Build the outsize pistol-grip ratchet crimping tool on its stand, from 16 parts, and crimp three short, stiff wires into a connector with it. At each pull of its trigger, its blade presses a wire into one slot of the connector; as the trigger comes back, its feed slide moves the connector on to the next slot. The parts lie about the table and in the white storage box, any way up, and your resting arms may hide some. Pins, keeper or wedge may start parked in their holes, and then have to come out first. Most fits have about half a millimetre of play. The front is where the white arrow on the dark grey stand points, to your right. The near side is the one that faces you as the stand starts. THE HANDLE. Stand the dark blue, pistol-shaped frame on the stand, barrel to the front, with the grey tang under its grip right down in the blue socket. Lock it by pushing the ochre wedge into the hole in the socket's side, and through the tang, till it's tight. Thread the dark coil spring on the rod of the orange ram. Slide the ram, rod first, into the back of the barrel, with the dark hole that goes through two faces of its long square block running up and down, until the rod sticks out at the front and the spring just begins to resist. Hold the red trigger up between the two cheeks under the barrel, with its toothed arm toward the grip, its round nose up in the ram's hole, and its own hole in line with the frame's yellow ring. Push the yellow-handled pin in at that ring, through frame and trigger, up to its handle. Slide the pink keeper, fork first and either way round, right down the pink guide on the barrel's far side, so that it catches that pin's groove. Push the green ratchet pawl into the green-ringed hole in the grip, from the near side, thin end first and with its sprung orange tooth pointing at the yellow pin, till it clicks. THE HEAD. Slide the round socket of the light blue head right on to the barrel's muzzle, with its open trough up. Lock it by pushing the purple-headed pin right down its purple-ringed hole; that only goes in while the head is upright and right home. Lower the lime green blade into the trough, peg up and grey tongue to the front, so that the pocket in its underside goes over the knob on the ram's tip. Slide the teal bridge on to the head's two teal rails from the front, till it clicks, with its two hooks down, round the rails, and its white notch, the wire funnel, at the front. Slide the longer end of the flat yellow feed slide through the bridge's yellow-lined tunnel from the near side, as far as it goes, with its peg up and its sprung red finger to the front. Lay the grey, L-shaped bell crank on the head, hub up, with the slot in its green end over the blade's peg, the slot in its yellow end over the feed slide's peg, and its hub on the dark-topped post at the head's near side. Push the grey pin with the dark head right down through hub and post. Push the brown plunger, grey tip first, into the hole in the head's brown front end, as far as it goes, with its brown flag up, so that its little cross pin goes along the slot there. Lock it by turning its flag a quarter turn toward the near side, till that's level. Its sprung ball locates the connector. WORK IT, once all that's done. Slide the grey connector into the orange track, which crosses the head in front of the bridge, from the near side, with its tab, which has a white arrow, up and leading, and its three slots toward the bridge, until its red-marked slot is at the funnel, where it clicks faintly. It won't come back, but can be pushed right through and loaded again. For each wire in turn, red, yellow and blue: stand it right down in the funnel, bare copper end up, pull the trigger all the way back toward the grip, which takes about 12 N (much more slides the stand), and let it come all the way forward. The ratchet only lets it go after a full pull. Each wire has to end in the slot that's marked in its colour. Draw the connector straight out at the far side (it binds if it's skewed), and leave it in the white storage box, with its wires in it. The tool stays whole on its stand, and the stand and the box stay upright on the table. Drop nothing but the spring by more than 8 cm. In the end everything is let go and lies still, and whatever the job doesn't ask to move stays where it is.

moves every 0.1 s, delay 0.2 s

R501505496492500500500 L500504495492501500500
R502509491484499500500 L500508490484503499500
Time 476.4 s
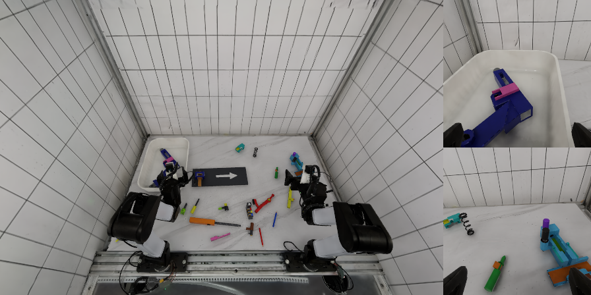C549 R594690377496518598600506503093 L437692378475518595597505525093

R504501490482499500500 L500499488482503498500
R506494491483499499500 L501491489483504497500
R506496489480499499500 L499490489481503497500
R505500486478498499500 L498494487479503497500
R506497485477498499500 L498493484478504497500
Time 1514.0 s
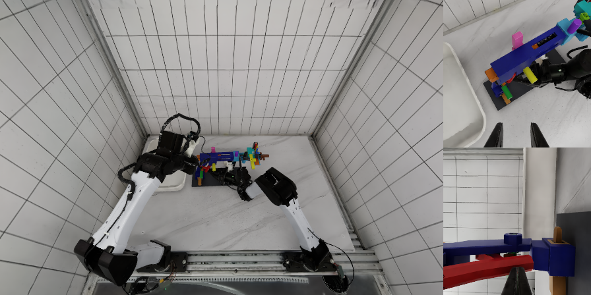C549 R483704385407498537498600501000 L473650362533574559588498453021

R487487489503495502500
R495491492502495501500
R502495495501496501500
R510499498500498500500
R517499498
R522499499
R524495499
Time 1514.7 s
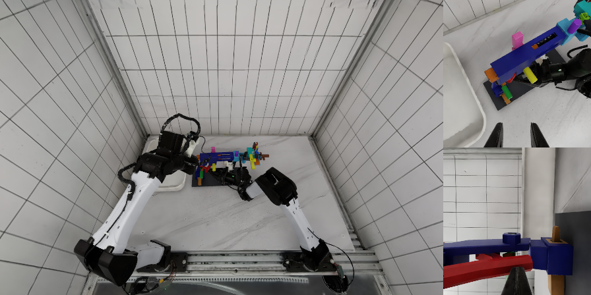C549 R486706385407500536500600500000 L473650362533574559588498453021

R522492499502498501500
R517491498
R516493498
R515494498
R514494498
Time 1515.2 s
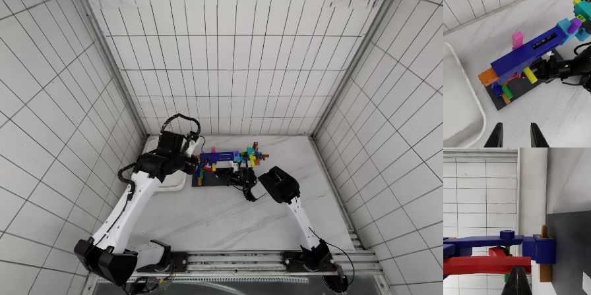C549 R491706386407498536499600501000 L473650362533574559588498453021

R511494498
R510495496
R510495496
R512496495498500499500
R513496495
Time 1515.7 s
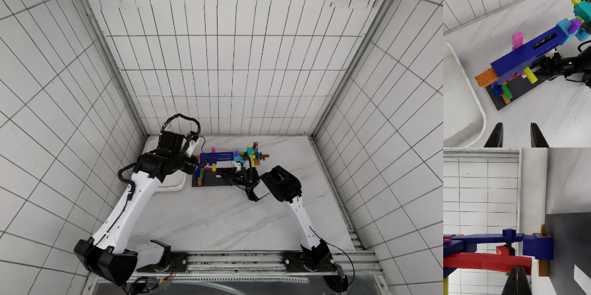C549 R495706385406498535498600502000 L473650362533574559588498453021

R512496496
R510496499
R508495499
R508496499
R508496499
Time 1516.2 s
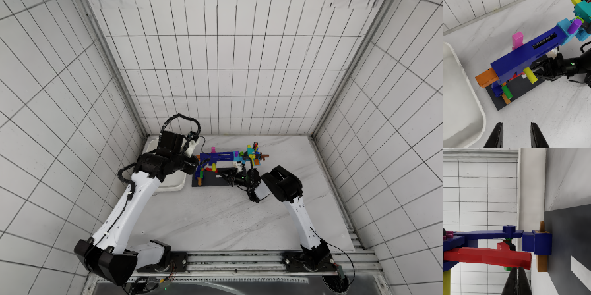C549 R496707384407499536499600501000 L473650362533574559588498453021

R508496500
R506495500
R503495500
R500495500
R499494500
R499494500
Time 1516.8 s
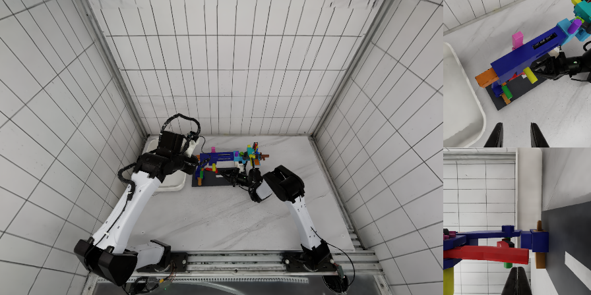C549 R498707384407500536500600499000 L473650362533574559588498453021

R499494500
R499495500
R499496500
R499497500
R499497500
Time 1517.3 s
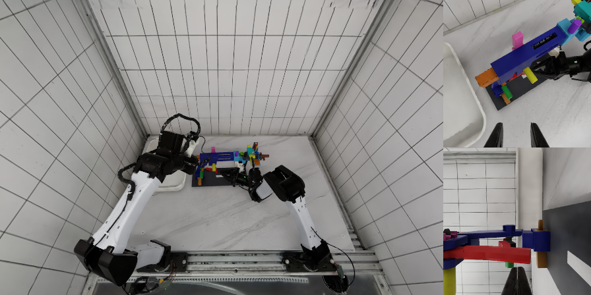C549 R498706384407500535500600499000 L473650362533574559588498453021

R499497500
R499497500
R499497500
R500497500
R500497501
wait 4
R508498488
R516496476
R518496473
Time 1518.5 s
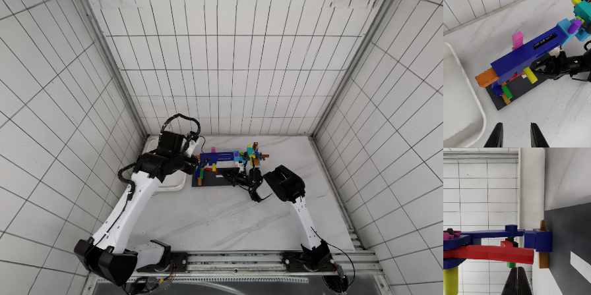C549 R498705384407499535499600500000 L473650362533574559588498453021

R511498468504495498500
R503500463508490496500
R500505461509488494500
R491507462512485493500
R481508463515482492500
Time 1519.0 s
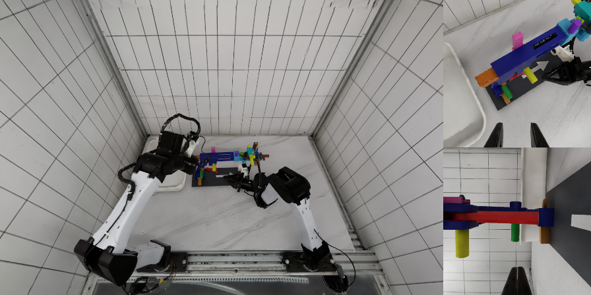C549 R504704372405501530502600503000 L473650362533574559588498453021

R476509462517480492500
R475509463518479492500
R477507466519480494514
R478506467520481495506
R480506467521481497500
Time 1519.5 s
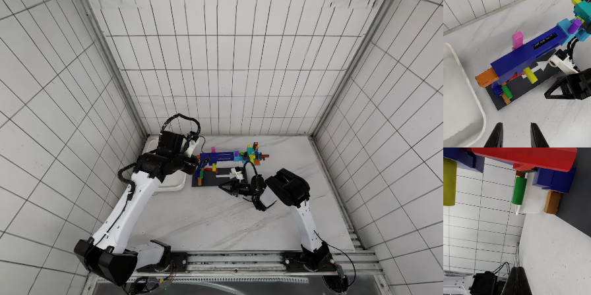C549 R495704358400503506505596527005 L473650362533574559588498453021

R481506467521481498500
R482504468522482499506
R483505469522483500506
R484505470521484501505
R485504473521485502500
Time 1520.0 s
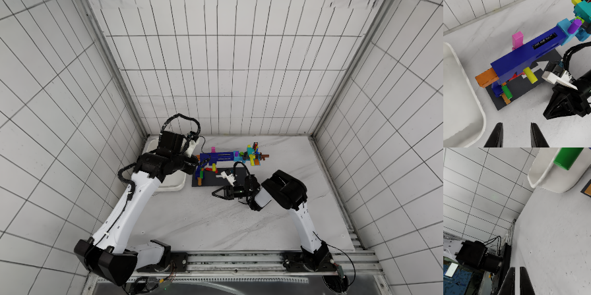C549 R488703348401503487496586551006 L473650362533574559588498453021

R485498482518490501500
R486493490515495500500
R488482509511507499500
R490474526508517498500
R495468538505524497500
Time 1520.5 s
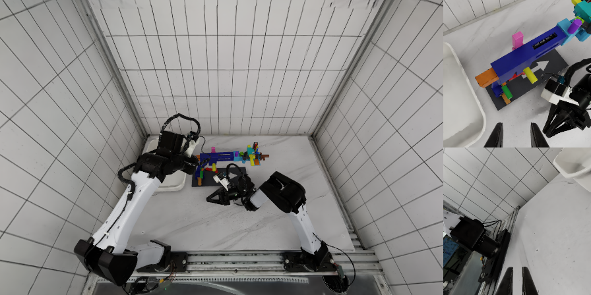C549 R482696343402504479487571570008 L473650362533574559588498453021

R499467545502528497500
R505470547499530496500
R510473549497532495500
R516477548495532494507
R522478549493533494507
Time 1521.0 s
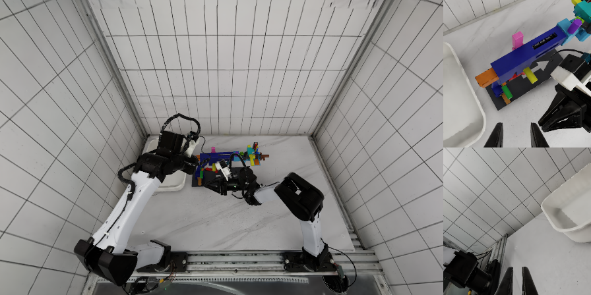C549 R482677356400502509508566575009 L473650362533574559588498453021

R528481548492533495506
R532483547491533495500
R535486543490532496505
R538488540489532496500
R542488537490532497506
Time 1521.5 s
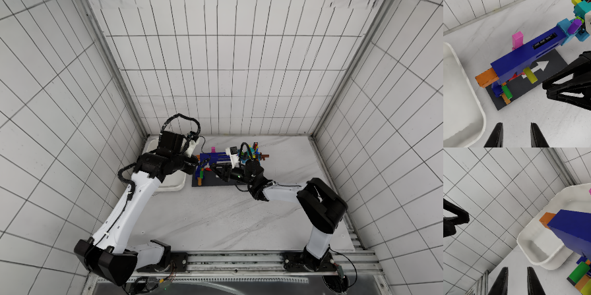C549 R491664369409503541532568566018 L473650362533574559588498453021

R545488534490531497500
R547490530491530498507
R547492527491529498505
R537498521492523497500
R538500519492523497500
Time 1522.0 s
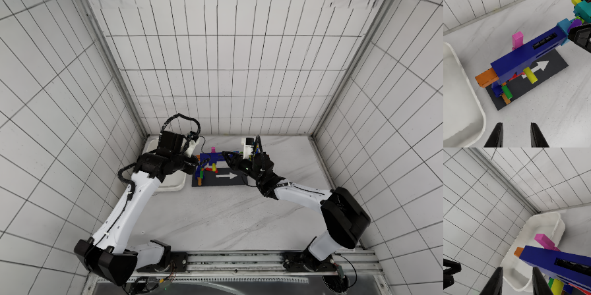C549 R506653378428506569551571547029 L473650362533574559588498453021

R541499517492524496500
R537499514493521497500
R541496513493522496508
R544497512493523495508
R538502510493520494500
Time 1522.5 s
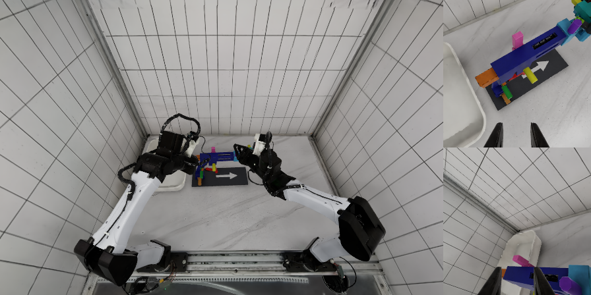C549 R521647383449510585563573529034 L473650362533574559588498453021

R540504509492520490500
R542508508490520487500
R541511509489519481500
R538514508488517476500
R529521509487512472500
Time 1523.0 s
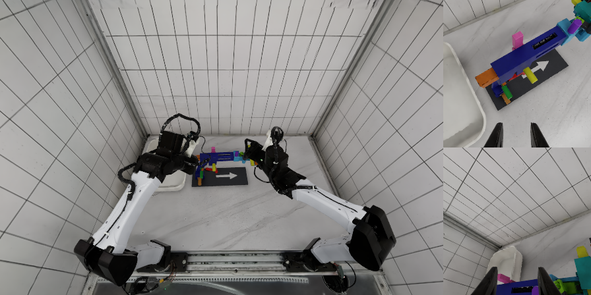C549 R533643385468517593572569512036 L473650362533574559588498453021

R524528509485508470500
R519536510484504468500
R514543511482502467500
R511546511481499467500
R510545510481497468500
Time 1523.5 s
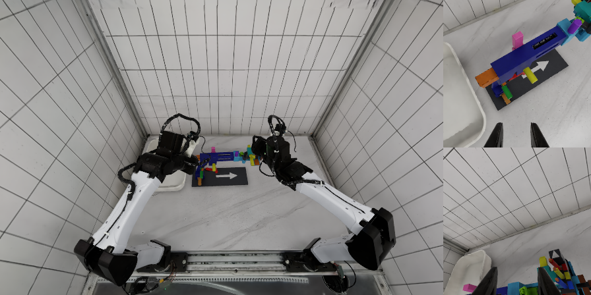C549 R540645388483535592590544499036 L473650362533574559588498453021

R510541510482495470500
R508539509483493472500
R506537509485493478500
R504536508487494483500
R504533508488495487500
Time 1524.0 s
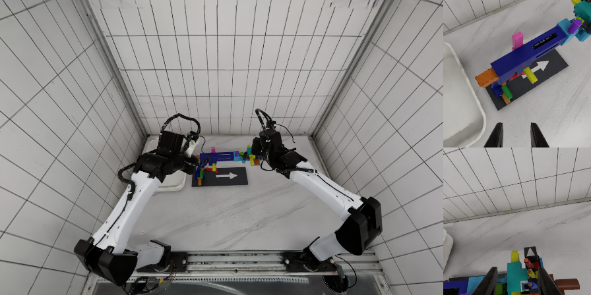C549 R542652392490550586598519500036 L473650362533574559588498453021

R503529508490496490500
R502525508491496492500
R501524507492497493500
R501524507492497493500
R501524507493497494500
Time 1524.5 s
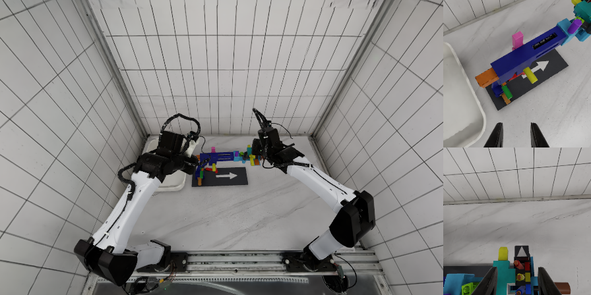C549 R544657394491557582599510504036 L473650362533574559588498453021

R501522506493498495500
R501520504494499495500
R501518503494499496500
R501517503495500496500
R501517503495500496500
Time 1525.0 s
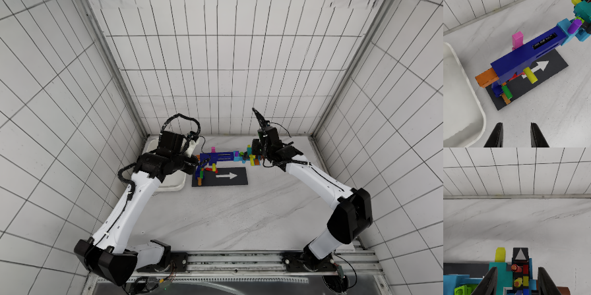C549 R544659395490558581599508506036 L473650362533574559588498453021

R501517503495500496500
R502515502495500497500
R502510501497500498500
R501503500
hold
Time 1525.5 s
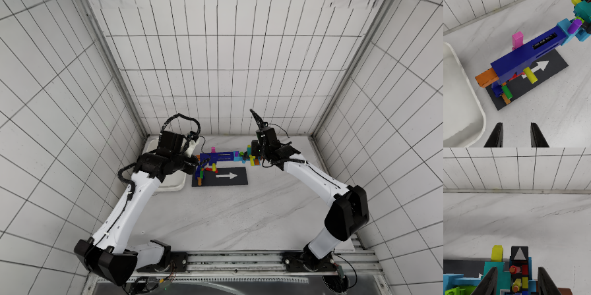C549 R544664396492562578600505506036 L473650362533574559588498453021

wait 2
R498502505
R497504510
R497506513
R498506512502500501500
R499505510
R498503509
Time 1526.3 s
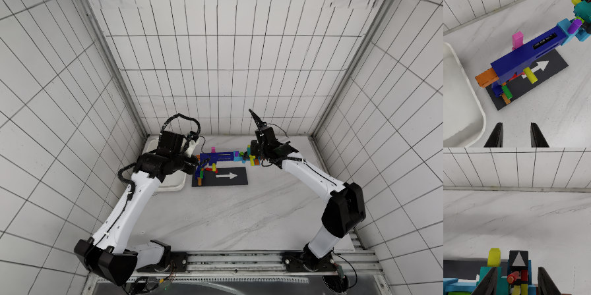C549 R544666398492563577600504506036 L473650362533574559588498453021

R499506509501500501500
R499511509
R499511508
R499505506
R499500505
